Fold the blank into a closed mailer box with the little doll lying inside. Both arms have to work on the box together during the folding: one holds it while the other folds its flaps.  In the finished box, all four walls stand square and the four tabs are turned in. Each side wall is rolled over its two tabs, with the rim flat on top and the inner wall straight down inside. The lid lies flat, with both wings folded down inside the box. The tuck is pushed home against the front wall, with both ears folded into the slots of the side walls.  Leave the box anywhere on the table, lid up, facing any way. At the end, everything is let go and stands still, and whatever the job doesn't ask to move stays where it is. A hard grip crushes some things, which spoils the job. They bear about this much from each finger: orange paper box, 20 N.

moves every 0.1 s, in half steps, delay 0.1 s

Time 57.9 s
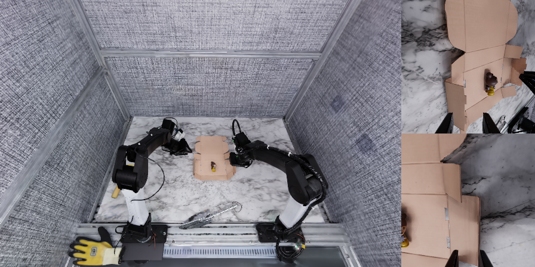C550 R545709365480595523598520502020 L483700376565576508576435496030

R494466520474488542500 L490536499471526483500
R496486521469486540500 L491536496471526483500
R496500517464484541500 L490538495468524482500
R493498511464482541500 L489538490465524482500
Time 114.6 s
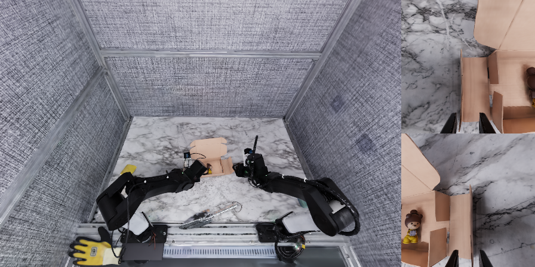C550 R546709359458567561589544513020 L485708350500578563599493509024

R484520531 L496530531505496504500
R483516529 L491528531505496504500
R486504530 L493522523505498504500
R487502524501502502500 L489522516501498506500
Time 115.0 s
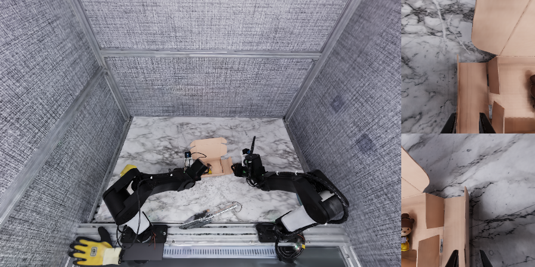C550 R545713361458568560589544513020 L486711354499577564599493510024

R490506518 L485524509500498507500
R492512514496502500500 L478530506496496509500
R494520509493502500500 L477532505496496509500
R494518509493502500500 L476534503495496510500
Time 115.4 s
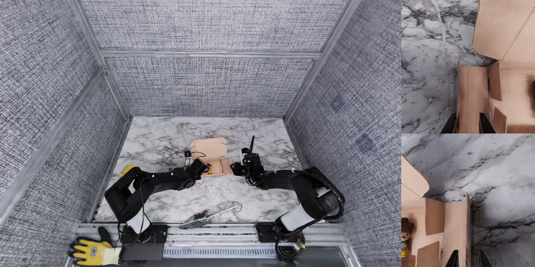C550 R544714363458568560589544513020 L485712355499576564599493511024

R494514509494502499500 L479530501496498509500
R494508509 L483526499496498509500
R495506508496502500485 L486522499498498508482
R494506506496502500485 L485522498496498509482
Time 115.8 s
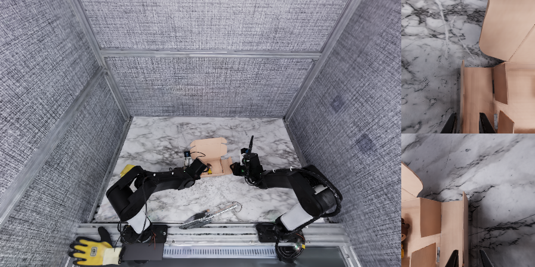C550 R544715363458569560589544512016 L485713356497577564599493512019

R496508505496502500495 L485522498498498508491
R496508505 L486520499498498508500
R497508502 L487520498497500507500
R497506499 L491518496496500505500
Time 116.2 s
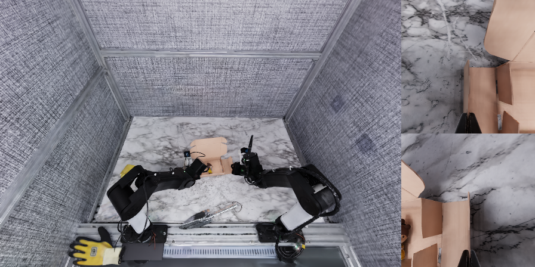C550 R543715364458568560589544512002 L484713356495576565599495513003

R498506497 L493518493495502503500
R500506496 L495516491495502503500
R500506496 L498512492
R500506496 L499506494
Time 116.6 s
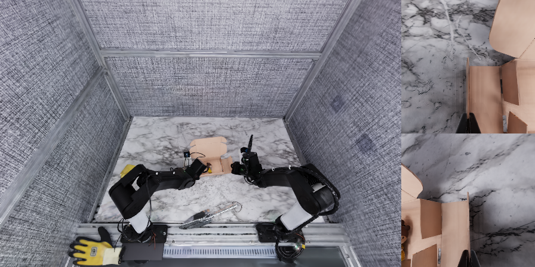C550 R543716365459569560589544511002 L483715356494576564599497513002

R500506496 L499506494
R500506496 L499504494
R500504496 L499504494
R500506496 L499504494
R500504496 L497504495
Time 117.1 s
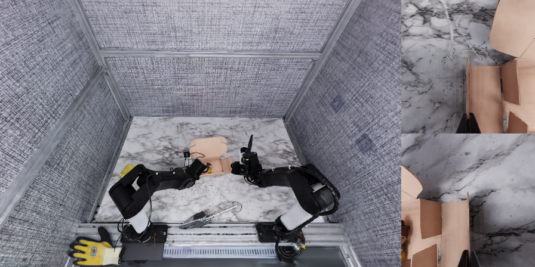C550 R543716365459569560589544511002 L483715356494576564599497513002

R500504496 L497502495
R500504496 L498502497
R500504496
R501504494
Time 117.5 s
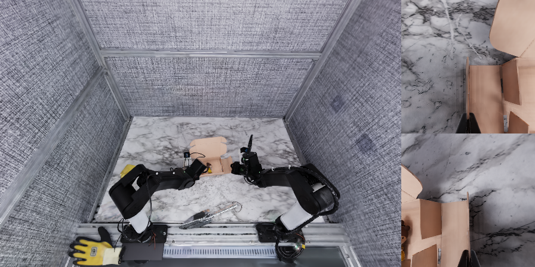C550 R543716365459569560589544511002 L483715356494577564599497513002

R501504494
R501504494
R501504494
R506504491494506494500 L504492502499506498500
R513504487491512489500 L509486506496510498500
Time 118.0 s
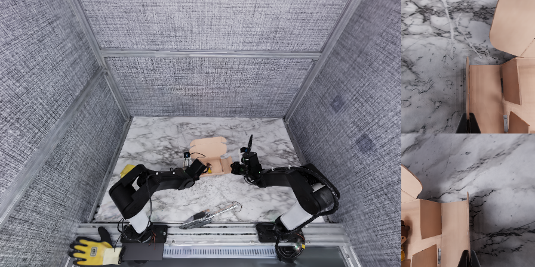C550 R543716365459569560589544511002 L483715356494577564599497512002

R513490487493518481500 L515476512497514495500
R512478485495522477500 L519464519499516491500
R506468487498522478500 L527454525503516489500
R501456497504522479500 L535446530506516487500
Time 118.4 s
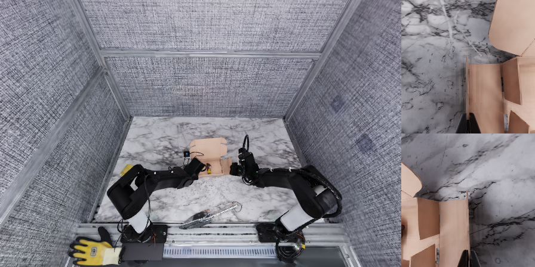C550 R542716361467575558593536506002 L482715356497580560600498508002

R494448509508520483500 L542442533509514485500
R486442516513518487500 L549436538512512481500
R480440521516514492500 L554434537515508479500
R474438526518512496500 L557432540518504475500
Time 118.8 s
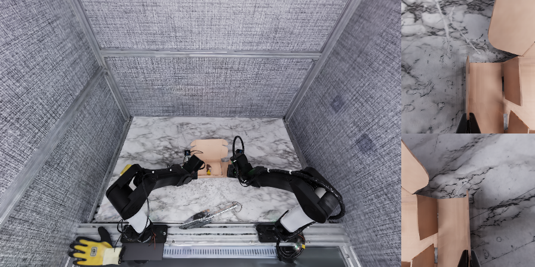C550 R541715358482581556598522500002 L482715356498583556600500502002

R468438532520508497500 L560432540519502474500
R463440535519506500500 L566432539520502471500
R460446534517506501500 L572432540520502471500
R457452533517504504500 L575434538521502469500
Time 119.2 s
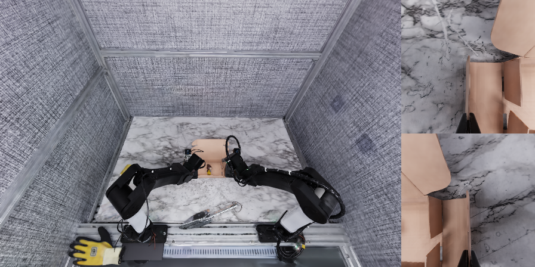C550 R540712357491581558599512499002 L482714356498583556600501502002

R458458531516504507500 L577436537521500469500
R458460531516504511500 L576440536521502469500
R455460530515502517500 L578440534521502469500
R451460530515500521500 L580442535521504469500
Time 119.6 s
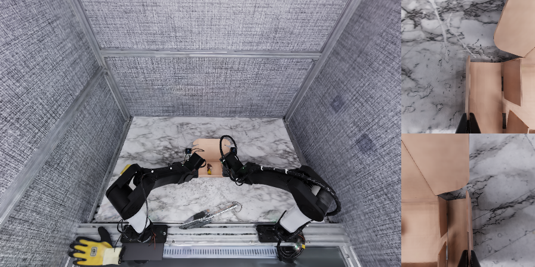C550 R538710358497581559600505499002 L483713357498583556600501502002

R451460530515500524500 L579442536521504469500
R451460530515500524500 L579442536521504469500
R453462531515500524500 L579442536520504467500
R453462531516500526500 L579440536520504467500
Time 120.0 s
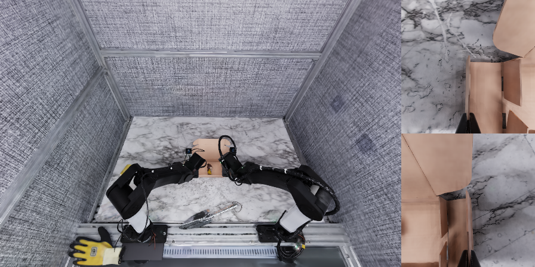C550 R538710358498581559600503499002 L483713357498583556600501502002

R452462529516500526500 L579442536520504467500
R451462530514500527500 L575444534520504467500
R451464528514498527500 L566454530519504470500
R450466526511498526500 L558464525515504472500
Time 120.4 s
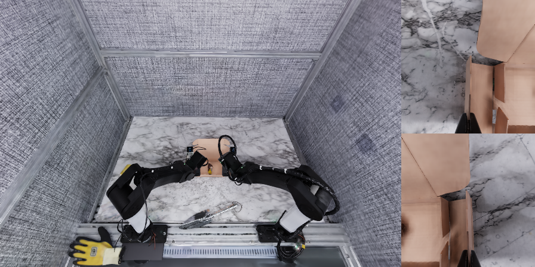C550 R538709359499580560600503497003 L486710358499582558600500502003

R450468526511496526500 L557466524515504472500
R450468526511496526500 L557466524515504472500
R452468525511496526500 L556466522514504473500
R452468525511496526500 L557466524514504473500
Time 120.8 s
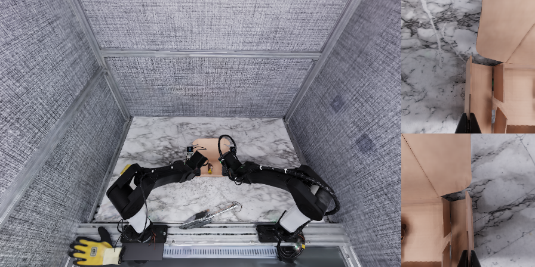C550 R538709359499580560600503497003 L486710359499581558600499503003

R452470525511496526500 L556466522514504473500
R452470525511496526500 L554466523514504473500
R452470525511496526500 L554468523514504473500
R452470525511496526500 L554468523514504473500
R452470525511496526500 L554468523514504473500
R452470525511496526500 L554468523514504473500
R452470525511496526500 L554468523514504473500
R452470525511496526500 L554468523514506473500
R452470525511496526500 L554468523514506473500
R451470523511496526500 L554468523514506473500
R500500500500500500500 L500500500500500500500
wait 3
R497494502503498501500 L506494501503502498500
R493490504504494500500 L509488504506504499500
R484484505508494509500 L519480505509504488500
R475478509510494520500 L529474506511504479500
R476476507510496524500 L531472504513504476500
R475476506512496528500 L530472503514502473500
R474476504511496526500 L527480502510502478500
R472478503507498524500 L523488500507500484500
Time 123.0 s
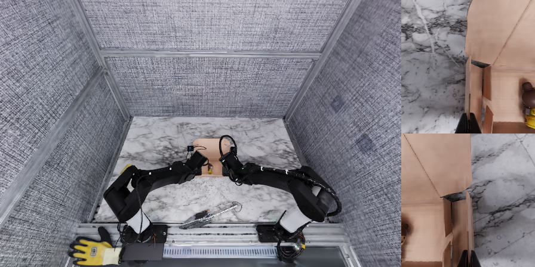C550 R538709359497579562600505498003 L489706359505579561600492501003

R470480504505498520500 L515498498504498491500
R467482504506496517500 L504504500
R468482505507496515500 L502504503
R465482508507496515500 L507504503
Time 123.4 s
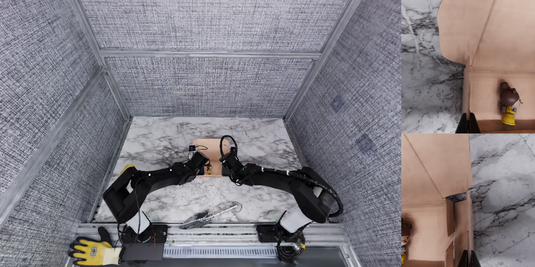C550 R537708358495578562600508498003 L493705358511577562599485500002

R465482508507496515500 L507504503
R466484507504496514500 L504504502
R469486507504496514500 L502504503
R471488506504496514500 L502504503
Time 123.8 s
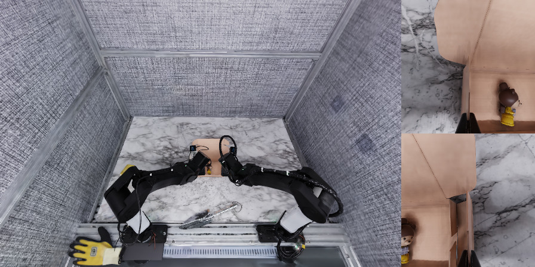C550 R536707358495577563600509498003 L494705358510577563599486501002

R474490507504496514500 L502504503
R475490506504496514500 L502504503
R475490506504496514500 L502504503
R475490506504496514500 L502504503
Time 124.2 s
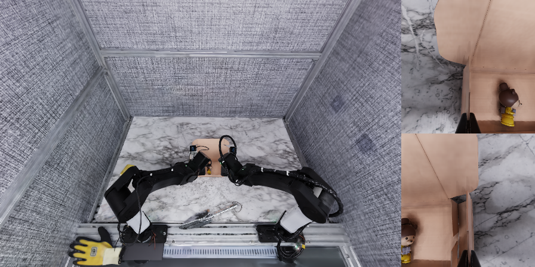C550 R536707358494577563600509498003 L494705358510577563599487501002

R474490507504496514500 L499504503
R475490506504496514500
R475490506504496514500 L499502503
R474490507504496514500 L499502503
R475490506503496512500 L499502503
R475490506504496514500
R471488506502498515500
R466486507502498518500
R461482505502498522500 L499502503
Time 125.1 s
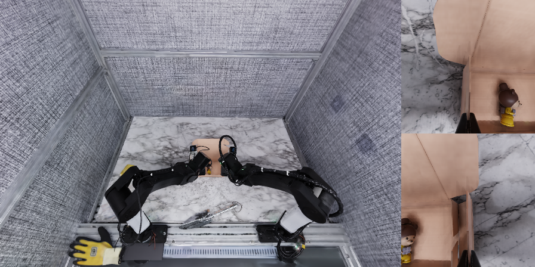C550 R535707358494577563600509498003 L494705358509577563599487501002

R459480506503498524500 L499502503
R468486508503498520500
R476488507502498515500
R480486510504500514500 L497502502
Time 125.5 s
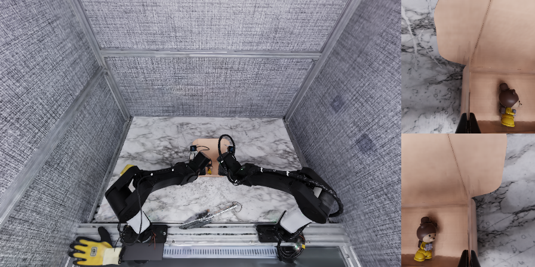C550 R531705358488577563599516499002 L494705358510577563599486501002

R479486511504500514500 L497502502
R479486511504500514500 L497502502
R477486509504498514500 L497502502
R477488509503498512500 L497502502
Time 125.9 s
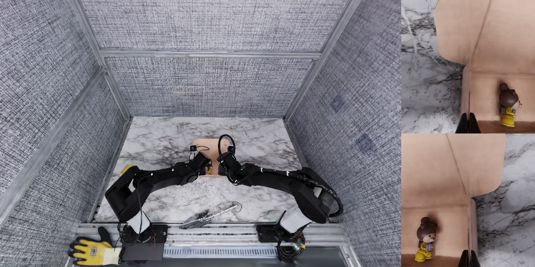C550 R531706358488577563599517499002 L494705358510577563599486501002

R477486509503498512500 L497502502
R483488510505498511500 L494504501
R489490509505498511500 L489504502
R493492507504498510500 L489504502
R491492508504498510500 L489504502
R493492507504498510500 L489504502
R493492507504498510500 L489504502
R493492507504498510500 L492506498
R491492505505498509500 L492504498
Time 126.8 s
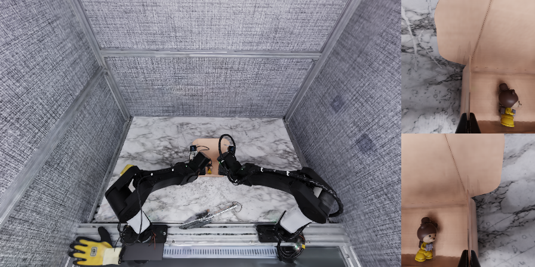C550 R531706359487577563598518498002 L494705359510577563599486501002

R491492505505498509500 L492504498
R491492505504498507500 L493504497
R491492505504498507500 L492504495
R492492502503498505500 L492504495
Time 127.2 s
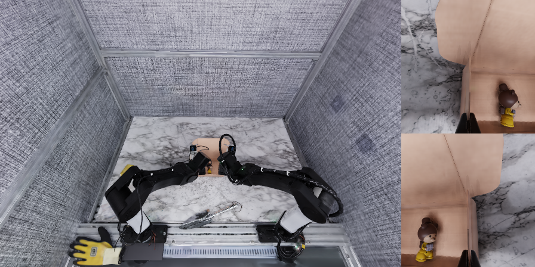C550 R531706359486576563598519498002 L494705359510576564599485501002

R492492502503498505500 L492504495
R492492502503498505500 L492504495
R492492502 L494504494
R494492501 L494504494
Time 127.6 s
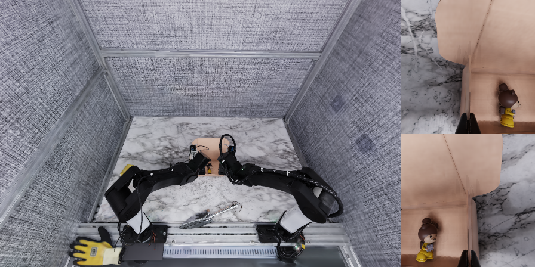C550 R530706359486576564598519499002 L494705359510576564599485502002

R494492501 L494504494
R494492501 L494504494
R494492501 L494504494
R494492501 L494504494
R494492501 L494504494
R494492501 L494504494498504504516
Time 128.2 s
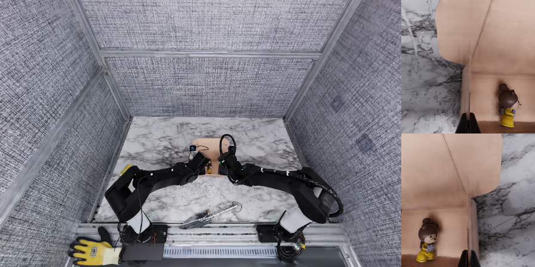C550 R530706359486576564598520499002 L494705359510576564599485502002

R494492501 L494504494498504504516
R503494501 L492502495499502503510
R518498503502506492500 L489496502
R520498502502506492500 L489496502503498505500
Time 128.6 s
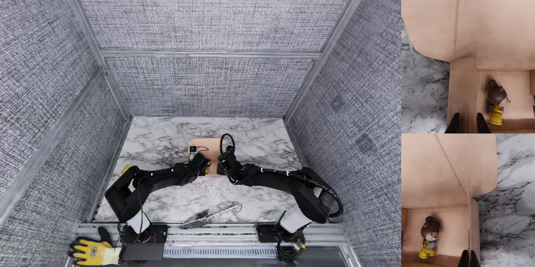C550 R527705359479575563597525502002 L495706358513577562599484500018

R520500502502506492500 L489496502
R519500500502504492500 L484494493495500508500
R519502500502504492500 L479494485487502510500
R517504501499504491500 L477478486485504509505
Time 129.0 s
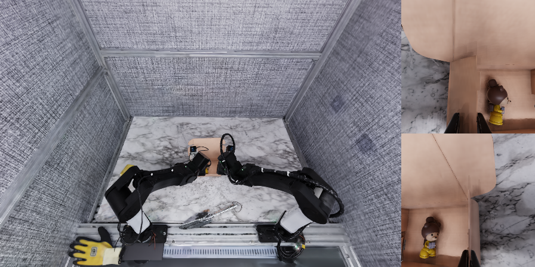C550 R527704359479574563597526502002 L494706358513578562599484499018

R516508499499504491500 L478464488484504508505
R516508499498504492500 L481450493486504504506
R510506501499502494500 L486438497488502500500
R507506500 L485438507495502496509
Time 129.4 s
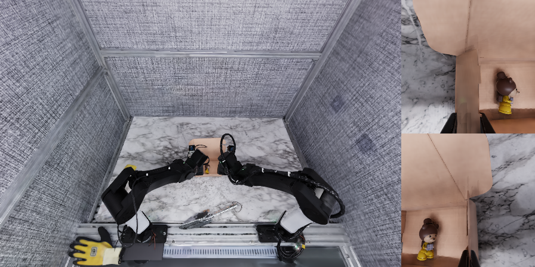C550 R529704359482575564597523501002 L492704356511583554599488498024

R503504501 L483442515501504494507
L469460514503502493510
L460470515504502495507
L469488531507500493500
